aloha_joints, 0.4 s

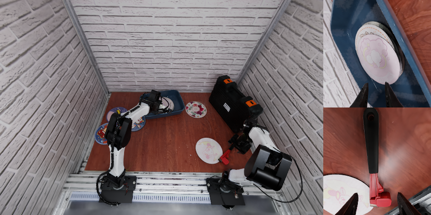R joints -27 80 51 -60 -1 22, 199 -404 76, 0 0 -100, -76 -66 0, 58. L joints -24 116 90 -24 -2 89, 492 88 122, 60 -24 -77, -71 29 -64, 26. Camera -127 59 886, 63 1 -78, 2 -100 1
[-0.427, 2.024, 1.569, -0.421, -0.035, 1.547, 0.27, -0.471, 1.396, 0.896, -1.051, -0.015, 0.378, 0.61]

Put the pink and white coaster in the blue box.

[-0.426, 2.017, 1.567, -0.419, -0.037, 1.553, 0.28, -0.471, 1.396, 0.896, -1.051, -0.015, 0.378, 0.60]
